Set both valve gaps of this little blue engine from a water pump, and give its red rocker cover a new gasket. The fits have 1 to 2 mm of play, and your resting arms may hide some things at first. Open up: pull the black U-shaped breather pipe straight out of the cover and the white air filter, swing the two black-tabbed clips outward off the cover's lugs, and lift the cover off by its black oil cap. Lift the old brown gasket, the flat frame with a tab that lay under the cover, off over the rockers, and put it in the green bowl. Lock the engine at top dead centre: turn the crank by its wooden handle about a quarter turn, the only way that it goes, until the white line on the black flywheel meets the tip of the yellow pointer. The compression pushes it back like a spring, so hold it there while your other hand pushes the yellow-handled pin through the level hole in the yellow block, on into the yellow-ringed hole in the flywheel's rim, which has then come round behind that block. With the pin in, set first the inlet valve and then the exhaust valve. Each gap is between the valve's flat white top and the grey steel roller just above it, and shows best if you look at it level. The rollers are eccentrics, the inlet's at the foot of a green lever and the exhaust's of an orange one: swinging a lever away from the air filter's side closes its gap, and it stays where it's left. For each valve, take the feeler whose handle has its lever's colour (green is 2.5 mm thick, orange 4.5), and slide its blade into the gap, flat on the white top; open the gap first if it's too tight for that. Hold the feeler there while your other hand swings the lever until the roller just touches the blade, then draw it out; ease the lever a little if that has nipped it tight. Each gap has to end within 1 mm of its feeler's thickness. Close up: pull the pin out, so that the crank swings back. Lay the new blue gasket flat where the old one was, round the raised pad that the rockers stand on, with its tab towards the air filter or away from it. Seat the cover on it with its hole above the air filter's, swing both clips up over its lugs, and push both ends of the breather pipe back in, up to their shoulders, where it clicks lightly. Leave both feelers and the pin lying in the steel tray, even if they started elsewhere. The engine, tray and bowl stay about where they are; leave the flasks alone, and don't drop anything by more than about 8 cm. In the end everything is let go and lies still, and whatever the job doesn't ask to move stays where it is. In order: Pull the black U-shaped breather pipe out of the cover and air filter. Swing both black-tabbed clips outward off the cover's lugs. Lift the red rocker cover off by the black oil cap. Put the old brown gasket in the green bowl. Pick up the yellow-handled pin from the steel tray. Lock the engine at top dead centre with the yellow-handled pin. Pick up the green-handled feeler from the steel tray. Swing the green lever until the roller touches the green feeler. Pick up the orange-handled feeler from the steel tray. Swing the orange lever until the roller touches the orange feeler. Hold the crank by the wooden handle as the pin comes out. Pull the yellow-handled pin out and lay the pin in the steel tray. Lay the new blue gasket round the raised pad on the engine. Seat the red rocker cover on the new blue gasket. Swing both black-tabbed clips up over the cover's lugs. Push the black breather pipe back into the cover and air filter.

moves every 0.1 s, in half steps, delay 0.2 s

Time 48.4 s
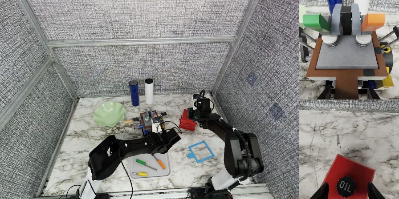C547 R569687399495567574600498509051 L505693368479552583597500524046

L496496500504498500473
L498496500502498500474
L498496500502498500474
L498496500
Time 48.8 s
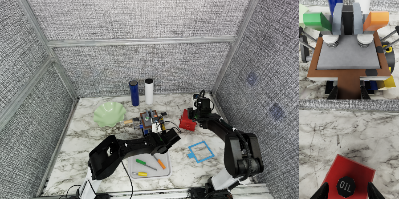C547 R569687399495567574600498509051 L505694368479552583597500525027

L498496500
L498496500
L498496500
L498496500
L498496500
L498496500
L498496500
L498496500
hold
L500496500
L500496500
L500496502
L498496502
L498496502
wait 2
L496482500
L492468498500500504490
L490456499
L490448501
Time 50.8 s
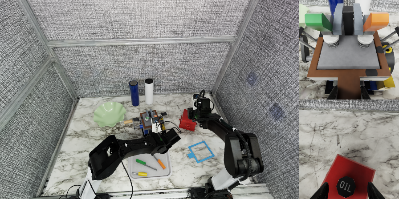C547 R569687399495567574600498509051 L505693368478551583597501525027

L492440500498502502490
L494428500
L494414494
L493410488
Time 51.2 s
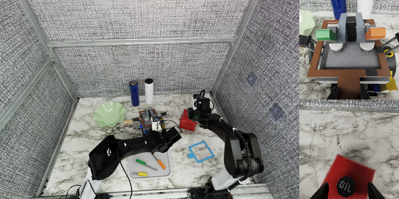C547 R569687399495567574600498509051 L504688368475550583596505526027

L502396494496506494490
L512384501499510490490
L485406513497516488490
L451436519493522488490
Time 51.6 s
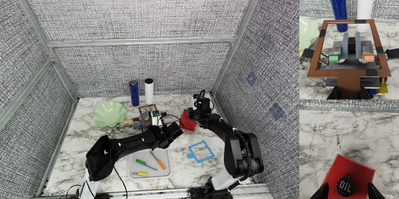C547 R569687399495567574600498509051 L505674369476549584596503526027

L443468519491522489490
L445484521489524489490
L457494518489528489490
L449500515486530491490
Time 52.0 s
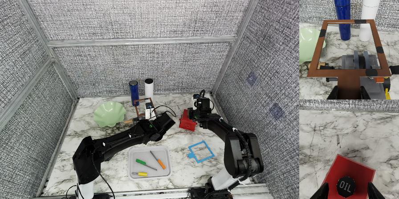C547 R569687399495567574600498509051 L493666372479551584597501524027

L467494514491526489490
L469488516495526488490
L467494516495528488490
L451502517493530488490
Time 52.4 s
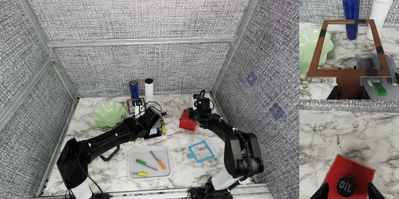C547 R569687399495567574600498509051 L482667375483555582598503519027

L467494516495526488490
L473492517499528486490
L475498517499530486490
L459508518497532488490
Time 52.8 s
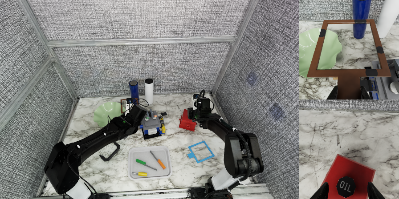C547 R569687399495567574600498509051 L471669378486559580599504515027

L471498518501526488490
L479500519503530486490
L481506519503532486490
L467514520503532488490
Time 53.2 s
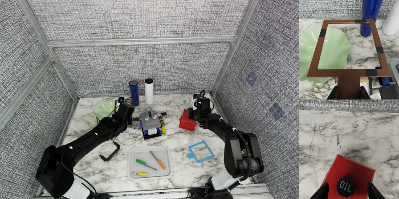C547 R569687399495567574600498509051 L460673380489563577599504511027

L477502519505528488490
L485502517507530488490
L485504519507532488490
L469514522505532488490
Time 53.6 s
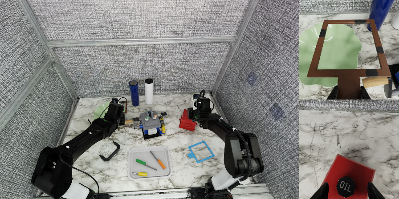C547 R569687399495567574600498509051 L450679382493567574600504506027

L477508521507528488490
L481508521507528490490
L481516521507528490490
L465526524504526492490
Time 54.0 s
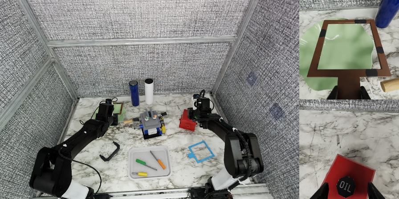C547 R569687399495567574600498509051 L440683384496569572600503503027

L479522521504522492490
L483522525508520492490
L484518529512518493490
L488512527515516491490
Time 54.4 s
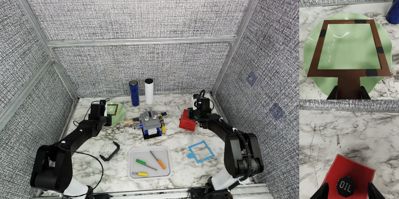C547 R569687399495567574600498509051 L430689386496571570600504502027

L499524520512514493490
L519526515512518493490
L529528512511518491490
L529518512511518491490
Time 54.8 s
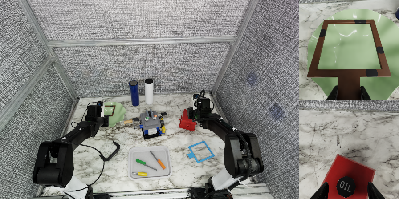C547 R569687399495567574600498509051 L425695387495571570600504503027

L527510512511516491490
L527504514513516491490
L528508510511516491490
L526510507509516490490
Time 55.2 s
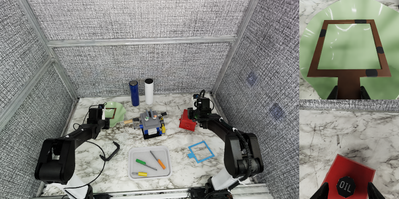C547 R569687399495567574600498509051 L425699387495572570600504502027

L526508507509516490490
L528506510509516490490
L526506507509516490490
L526502507509516490490
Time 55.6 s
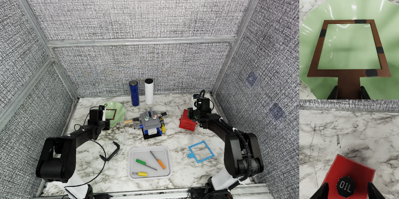C547 R569687399495567574600498509051 L425702386496572569600504502027

L526500507509516490490
L526494507509516490490
L526494507509516490490
L526494507509516490490
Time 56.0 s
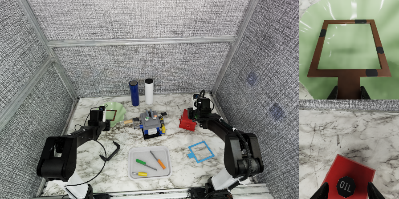C547 R569687399495567574600498509051 L425704386496573569600504502027

L526494507509516490490
L524494507508514492490
L518492507506512492490
L512492507506508494490
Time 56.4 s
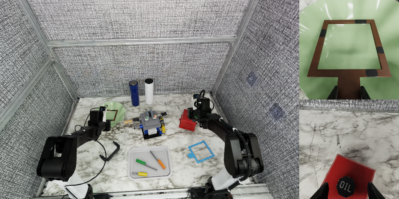C547 R569687399495567574600498509051 L427704386499572570600502498027

L508494504504504496490
L504498500
hold
hold
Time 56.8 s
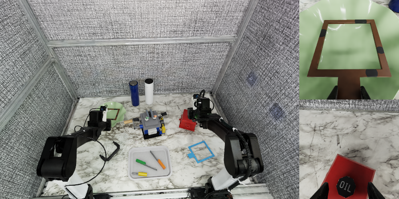C547 R569687399495567574600498509051 L428703387504569572600500495027

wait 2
R477504481496488502500 L498498498498498502514
R454510459490478503500 L498498498498498502505
R450510455490474503500
R439508443488468501500 L500498496496498500510
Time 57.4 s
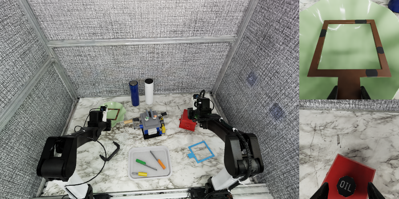C547 R568687398493568573599498510051 L428703387504569572600500495036

R438508432486466499500 L500498494496498500513
R434508418484464497500 L500496494496498500507
R448508435486472497500 L498492498
R450506435488472497500 L498484500498498500500
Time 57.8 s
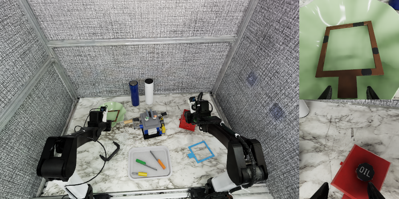C547 R559686389483570569597500524051 L428704386504571570600500495044

R448510431486470497500 L498476500
R440508419486466497500 L498468500500500500500
R435502414486464495496 L498458498500500500500
R435502414486464495500 L498454494
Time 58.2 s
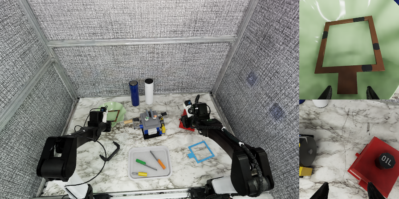C547 R551685380475572564593500537051 L428704385504573568600500495044

R439504416486464495500 L500454492498500500500
R439510414486464495500 L500448496502500500500
R439512414486464493500 L500440502508500500500
R439512416488464493500 L502436506512500499500
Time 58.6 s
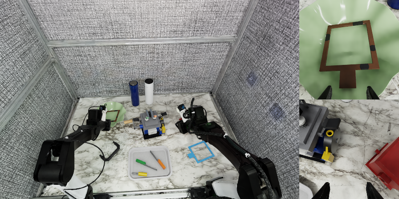C547 R541682370465574558585500552047 L428698384504573568600500495044

R440516419490466491492 L502450506510500501500
R442522421493466490492 L502464506506500500500
R450524429495470490500 L500478504
R451532437495472490500 L500484504
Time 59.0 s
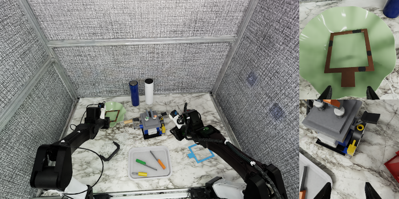C547 R531682358457575549574499567040 L428692385504571571600500495044

R449536441496472492500 L500482504
R443538441496470492500 L500480506
R441540441498468494493 L498482506
R441540445500468494493 L500486504
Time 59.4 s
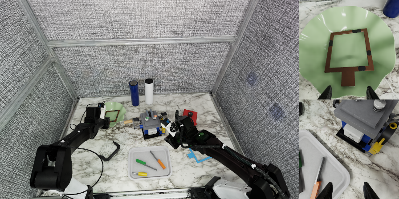C547 R522686347452578540563499578040 L428692384504571570600500495044

R443546443498468494500 L500494502
R443550443498470492500
R443550443498470494500
R443550443498470494500
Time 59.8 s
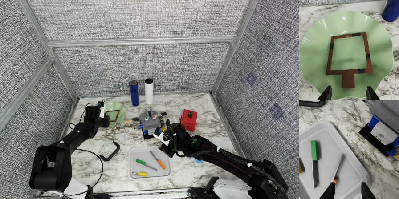C547 R513691338447579531549498587034 L428690385504570571600500495044

R460536464500478494500
R460532462498478496500
R455532453498474498500
R447540439494468496500
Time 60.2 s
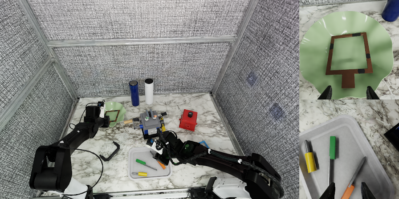C547 R505696330445580523537498593034 L428690385504570571600500495044

R461536452494474496500
R466534456494478496500
R468530462496480496500
R468532458496478496500
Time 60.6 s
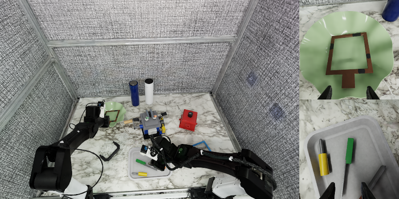C547 R499701323444582515526499597034 L428690385504570571600500495044

R472532462496480494500
R476524469498484496500
R477520473498486496500
R479516477498488498500
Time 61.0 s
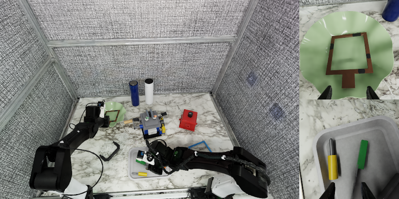C547 R496705318445583510518500598034 L428690385504570571600500495044

R483514483498490498500
R487514485498490496500
R491518485500492492500
R493520486501492490500
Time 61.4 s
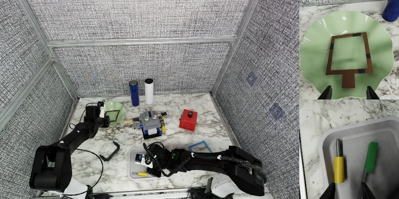C547 R494707315446584508514500599034 L428690385504570571600500495044

R493516488500494492500
R494510494500496494500
R494506498500496494500
R494506498500496496500
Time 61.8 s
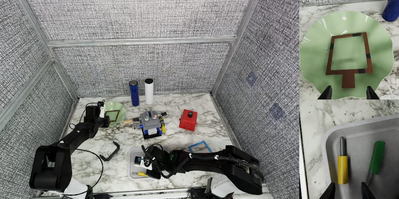C547 R494708314447585507512500599034 L428690385504570571600500495044

R494506498500496496500
R494506498500496494500
R494506498
R498502498
R502504498
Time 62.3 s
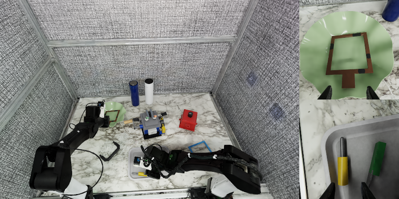C547 R493709314448585506511500599034 L428690385504570571600500495044

R504504498
hold
hold
hold
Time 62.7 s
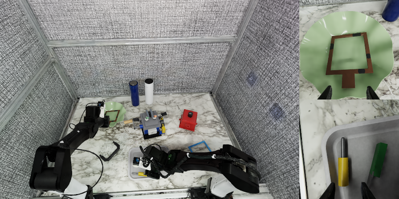C547 R493709313449586506511499599034 L428690385504570571600500495044

hold
R484510499500502506500
R470518500499502510500
R470516500499502512500
R474520501499502510500
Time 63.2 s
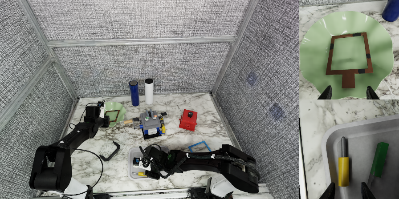C547 R492711313449586506510499600034 L428690385504570571600500495044

R480520499500502508500
R486524495498502506500
R496526498
R502524502500502502500
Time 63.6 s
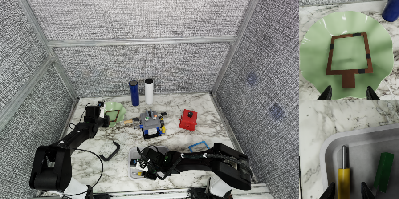C547 R488714313447585505509499600034 L428690385504570571600500495044

R506524504
R508524506
R510524509
R508522508
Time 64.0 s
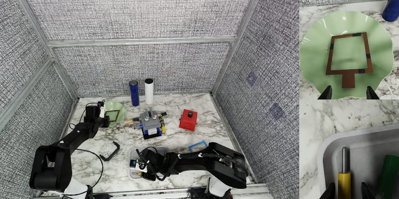C547 R488716313447585505509499600034 L428690385504570571600500495044

R504520504
R504514504
R506512504
R508510502
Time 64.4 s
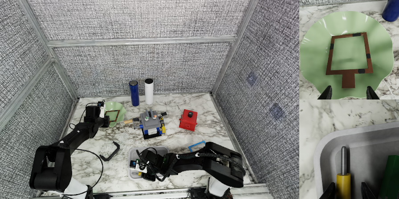C547 R487718313447584506509499600034 L428690385504570571600500495044

R508510502
R508510502
R508510502
R508510500
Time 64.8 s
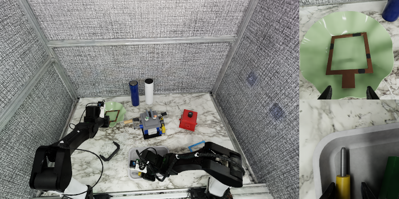C547 R487718313446584506509499600034 L428690385504570571600500495044

R506506500
R504504498
R504504496
R504504496
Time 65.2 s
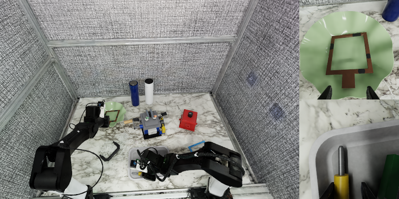C547 R488719314446584506510499600033 L428690385504570571600500495044

R504502496
R504502496
R502502496
R502502496
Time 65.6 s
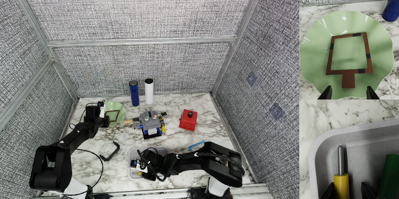C547 R488719314446584506509499600033 L428690385504570571600500495044

R502502496
R504502496
R502502498
R502502498
R502502498
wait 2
R502502500500498498466
R502500500500498498466
R498498504502500500483
R498498502502500500483
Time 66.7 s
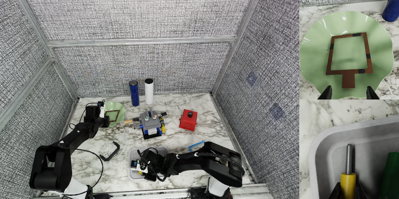C547 R489720313447585505509500600017 L428690385504570571600500495044

R498498502502500500483
R498498504
R498498504
R498498504
R498498502
R498498504
R498498504
R498498504
R498498502
R498498504
R498498504
R498498502
R498498502
hold
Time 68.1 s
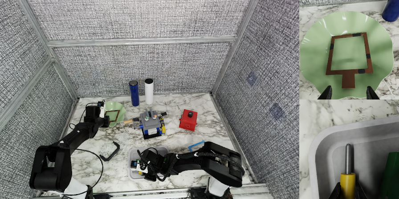C547 R489720313447585505508500600017 L428690385504570571600500495044

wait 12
R508470506500508496490 L512508493494514502500
R517442513500514492490 L523516487488526503500
R517442511500514492490 L523516487486524503500
R529440526500528498490 L535514488484534505500
R546456541498540500490 L545506490484542507500
R563464552498552498490 L551500491483550509500
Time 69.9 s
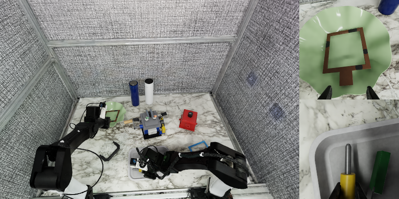C547 R489712316449586510513497599017 L430693384508574567599502486044

R567466556498556500490 L551500487483554511500
R569472552498556500490 L553504483481556513500
R571478552496558498490 L553506481481556513500
R569478556498558500490 L551506481481556515500
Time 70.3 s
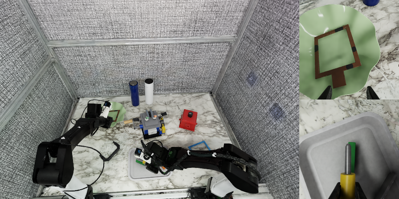C547 R496706325452585522537496593017 L435692384517578560594507465044

R567476558498558502490 L551506479483556515500
R565478560500558504490 L549506477485556515500
R565482560500558504490 L549506477485556515500
R563492562502558506490 L549504479485556515500
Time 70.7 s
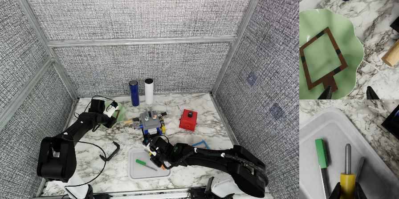C547 R506703335461585535561496579017 L441692384524583551581512443044

R561500563502558506490 L547504479487556515500
R561506561502558506490 L543504478487554519500
R559514559502556506490 L535506478489552523500
R555518555502554506490 L535504480489550521500
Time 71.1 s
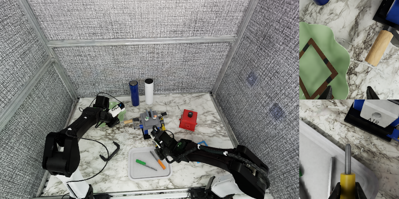C547 R515703345471585545581496559017 L447692383527587541563516424044

R547518551502548504490 L529504480491544520500
R540514542502542504490 L523506481491538518500
R532512532502532504490 L519504483493532514500
R525510525502524504490 L517504485493526512500
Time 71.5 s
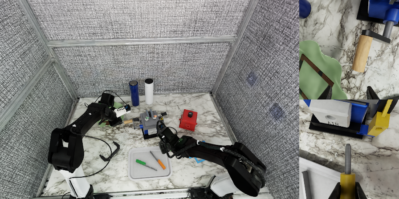C547 R522706352482585549592497539017 L453692383527590534543521412044

R519506521502520504490 L515502487493522510500
R515508517500516502490 L515500489494518508500
R515508513500514502490 L515500489494516506500
R511504513500512502490 L511502489494514506500
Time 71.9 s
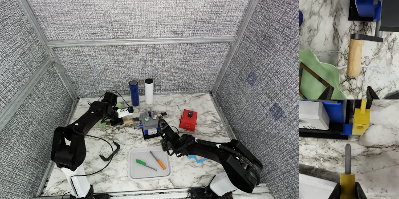C547 R526709355487586550595497530017 L455692383526591531532523408044

R505498510502510504490 L513500489494512502500
R502496508504508504490 L515496491494510496500
R500492508504506504490 L515494491494506496500
R500492506504506504490 L513496491492506496500
